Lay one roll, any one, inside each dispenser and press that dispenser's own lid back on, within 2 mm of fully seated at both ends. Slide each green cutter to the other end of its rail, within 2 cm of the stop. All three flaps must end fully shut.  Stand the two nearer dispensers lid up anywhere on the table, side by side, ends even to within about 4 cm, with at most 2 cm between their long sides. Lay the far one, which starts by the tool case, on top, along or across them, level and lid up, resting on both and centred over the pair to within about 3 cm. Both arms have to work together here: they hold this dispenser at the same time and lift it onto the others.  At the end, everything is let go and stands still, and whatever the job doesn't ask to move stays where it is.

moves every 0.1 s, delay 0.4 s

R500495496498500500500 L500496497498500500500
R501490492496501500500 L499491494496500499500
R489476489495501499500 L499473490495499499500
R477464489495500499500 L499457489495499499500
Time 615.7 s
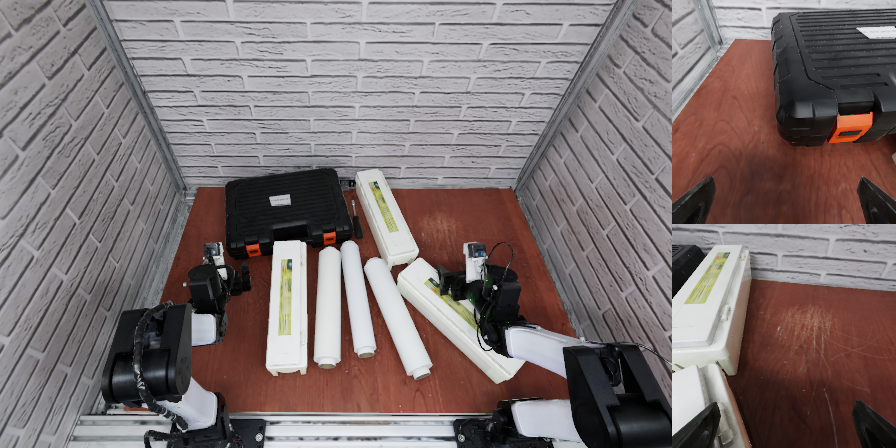C551 R579693369485543589598498517097 L424701374491543590599498511097

R465471491494499499500 L506457488492499499500
R464488491492501499500 L513471485486500499500
R466505491489502499500 L519489480480500499500
R480508494491504498500 L515504481481500499500
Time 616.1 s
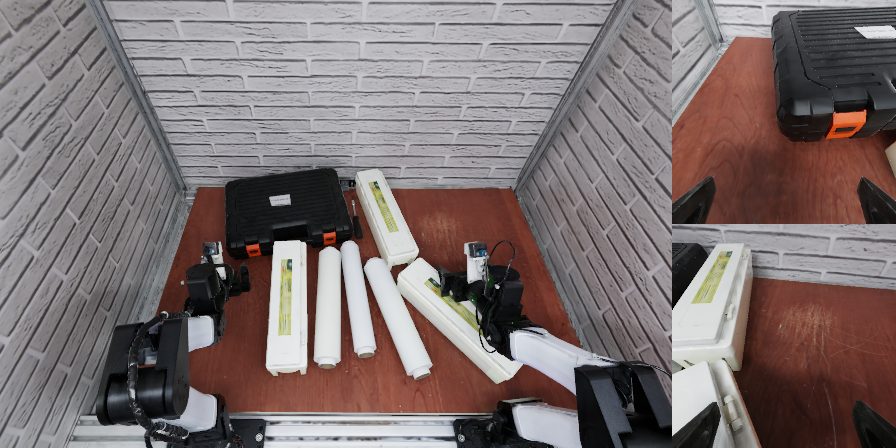C551 R575686367483544588598498520097 L424694372491544589599498511097

R480503497493504499500 L514506481482499499500
R475498498494503499500 L516505482482498500500
R464496497494500499500 L521499483483499500500
R474496499495501499500 L516495487488499500500
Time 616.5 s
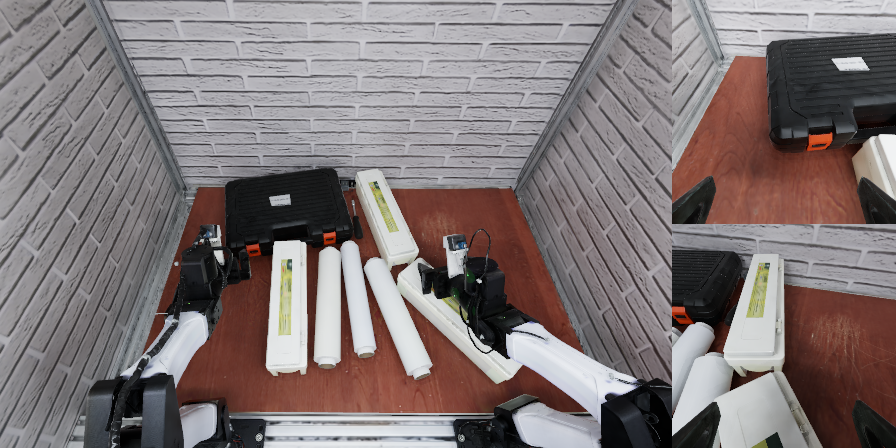C551 R560682364479550584597498525097 L430682370494551586600498508097

R476497498495502499500 L512499486487497500500
R473498496495502499500 L513502485485497500500
R463497494495501499500 L519500486484498500500
R474497497496502500500 L512501489487498500500
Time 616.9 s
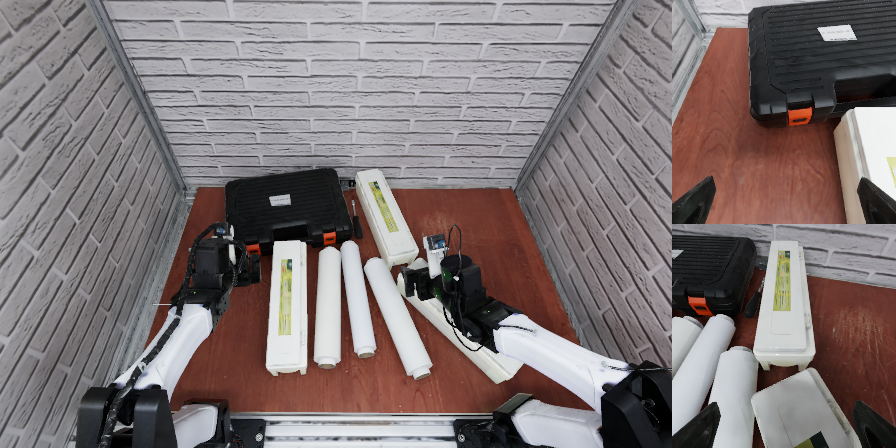C551 R549681363476554581596499529097 L437682366496563578600498506097

R477497494497503500500 L510505487485497500500
R475498489497504499500 L511507486484497501500
R465497485497503499500 L516505487482498501500
R476497490498503500500 L512503488487498501500
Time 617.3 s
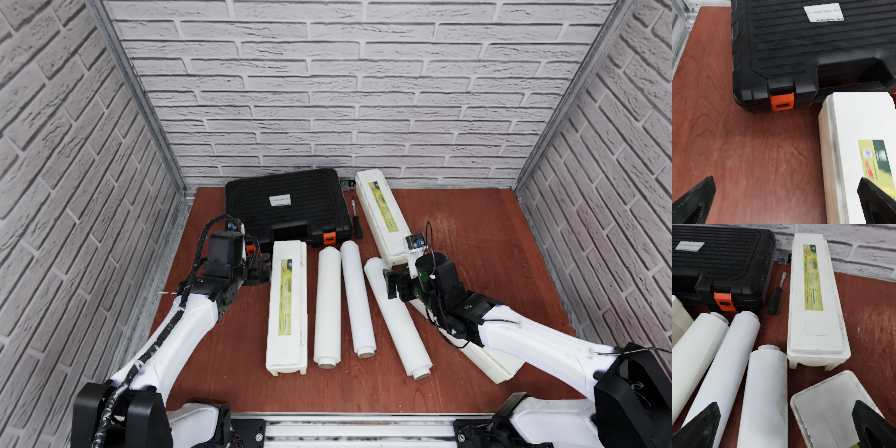C551 R537681360474558577595500532097 L443681364498572570600498505097

R483498487499506500500 L509505487486497501500
R483499481500507500500 L510506485484497501500
R474498475500506500500 L515506486482498501500
R482497483501506500500 L510504488486498501500
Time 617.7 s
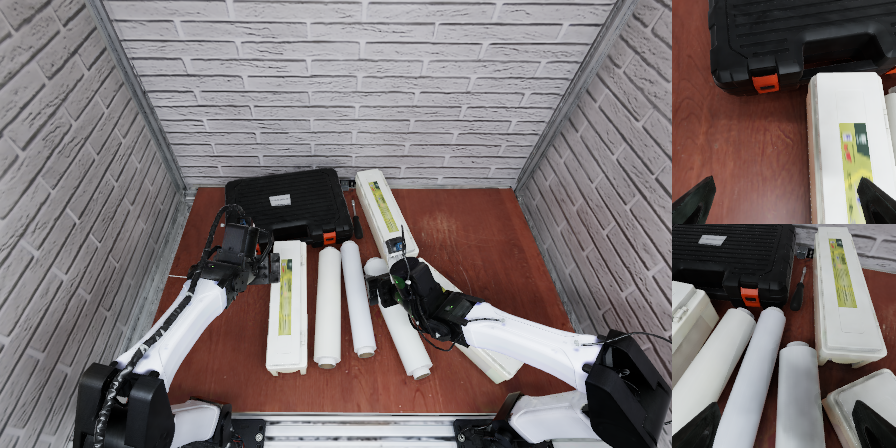C551 R526681356472561574594501534097 L449683362499581559600498505097

R489498483502508500500 L510505486486498501500
R491499478503509500500 L511506484484498500500
R485499469503508500500 L517506485482499500500
R489498478503507500500 L512505486486499500500
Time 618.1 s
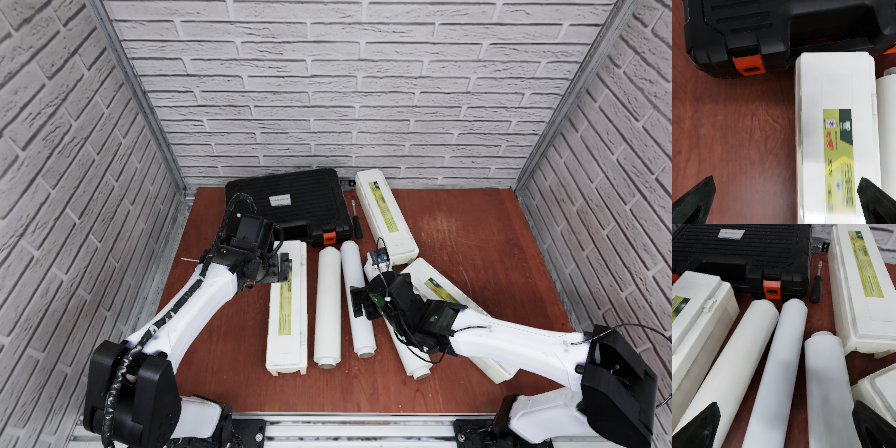C551 R518681347472561574594502534097 L454684360499588548600498506097

R492498480503509500500 L511505485485499500500
R493498477504509500500 L511505484484499500500
R488499469504509499500 L516505486483499500500
R492499476504507499500 L512505486486499501500
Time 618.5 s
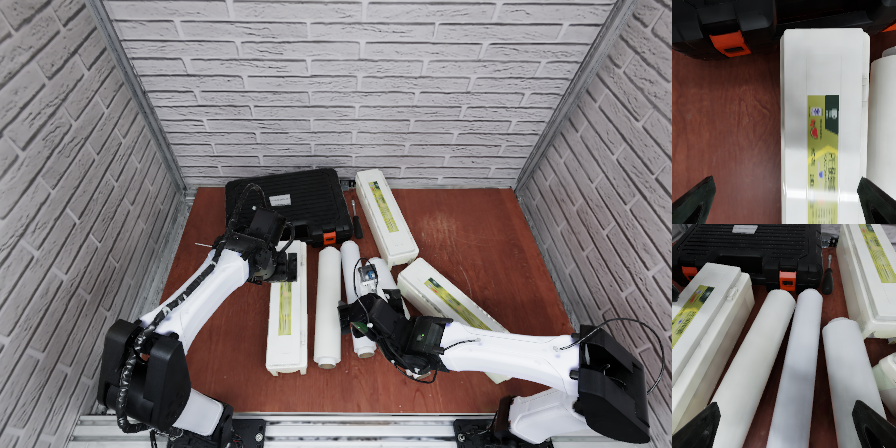C551 R512682337473560575595503533097 L459686359499593537600499506097

R494499479504509499500 L509504485487499501500
R495499477505509499500 L507503486488499501500
R489499469506508499500 L508502487487499501500
R494499476505507499500 L506502488489500501500
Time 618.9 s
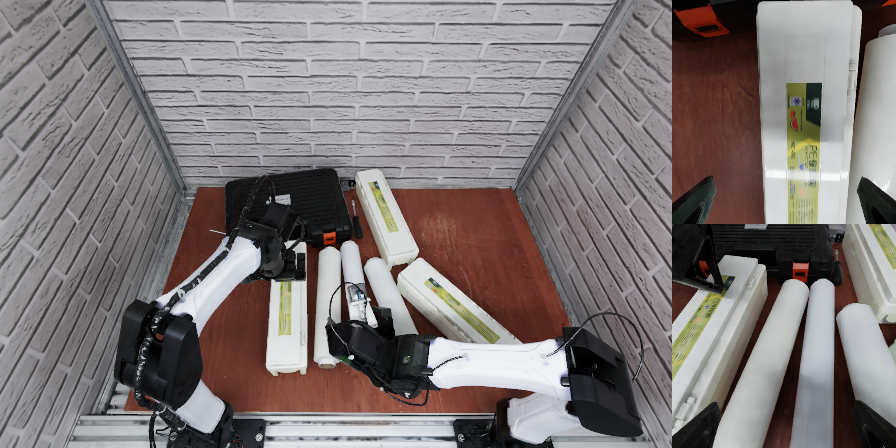C551 R506683327474559576595503530097 L464687358500597526600498506097

R496498479505508498500 L504502489491500501500
R495497478506508498500 L502501489493500501500
R491497474507507498500 L502500491493500501500
R495498478506505498500 L502500492494500502500
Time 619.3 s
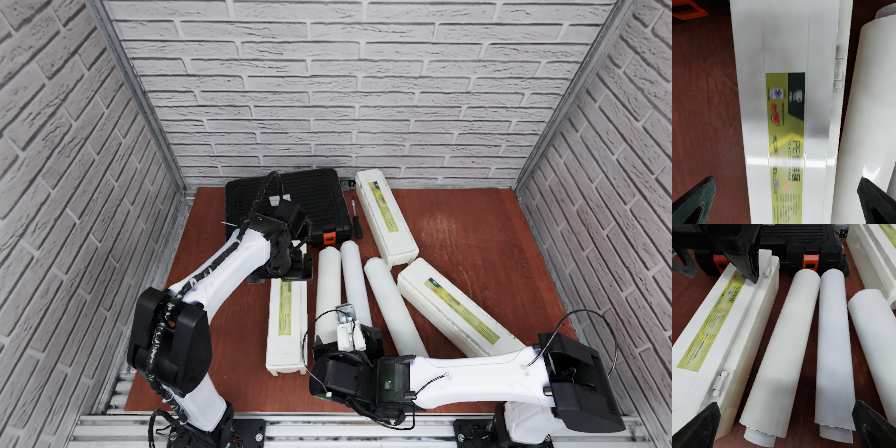C551 R500685317475558577596504528097 L467688357501598518600498506097

R500498485506506497500 L500500493495499502500
R501496489506506497500 L499500492495499502500
R499495489507504497500 L498500492495499502500
R500496489507503497500 L498500493496500502500
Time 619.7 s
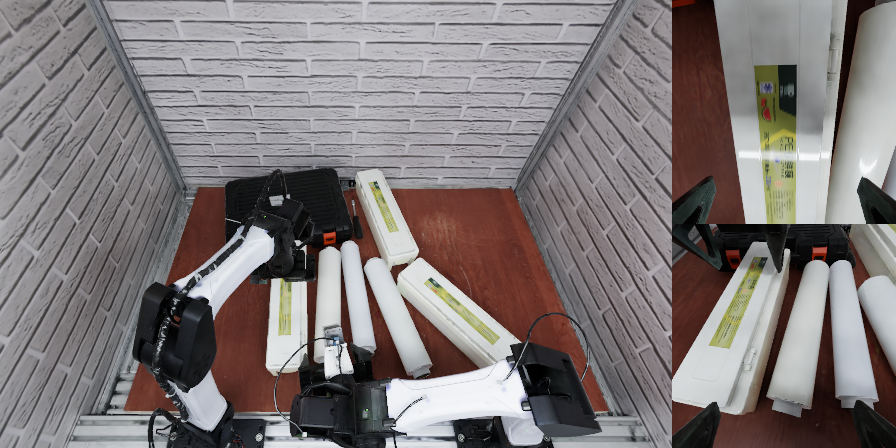C551 R494685308477557579597505525097 L468688357501599515600498506097

R503496493507503496500 L498500494497500502500
R502495496506503496500 L499500495
R501495497506502496500 L499500497
R501495497506501497500
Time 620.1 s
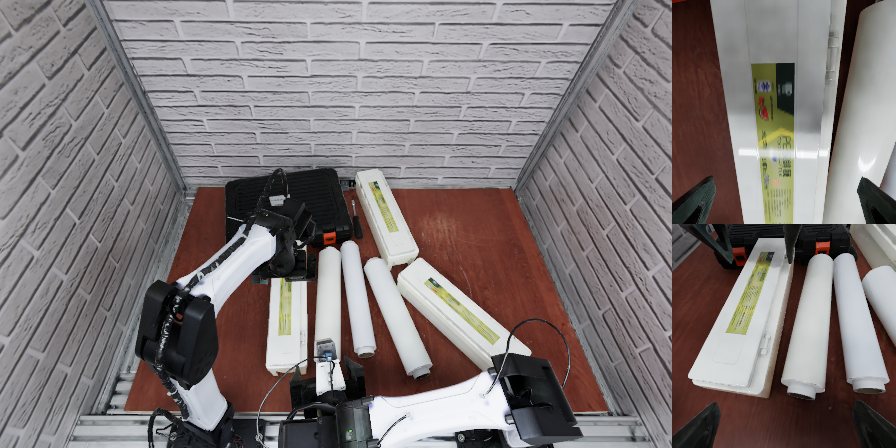C551 R492686303478556580597506523097 L468688356501599513600498507097

R501496496506501496500
R500496496506501496500
R501496498506501496500
R504496501506501496500
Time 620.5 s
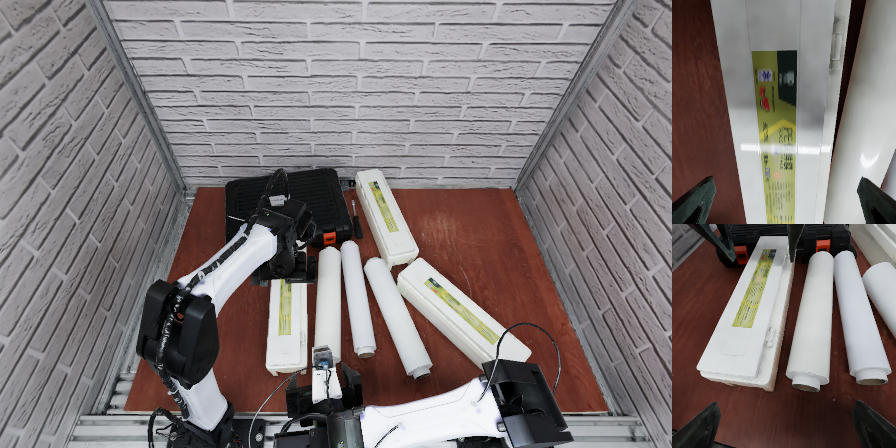C551 R490686301479556580598506521097 L468688354500599511600500506097

R506495503507501496500
R505495503507501496500
R505495503507501496500
R505495503506500496500
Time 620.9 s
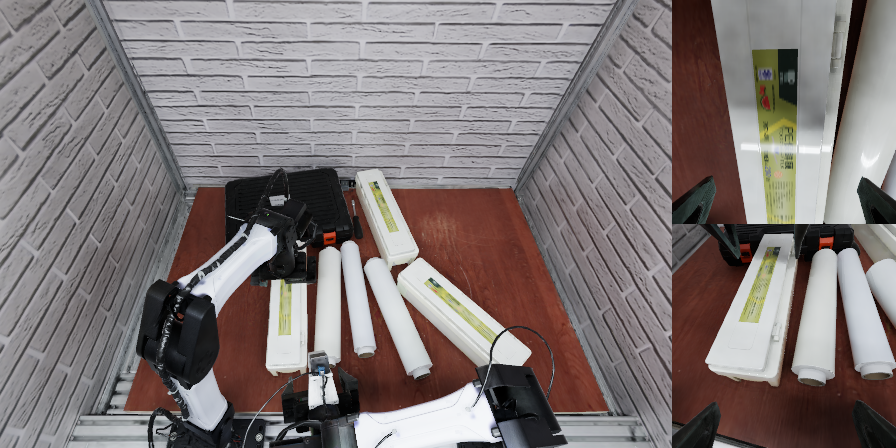C551 R489686299479556580598507521097 L468688354500599511600500506097

R504496503505500496500
R503497502503500498500
R501498501
hold
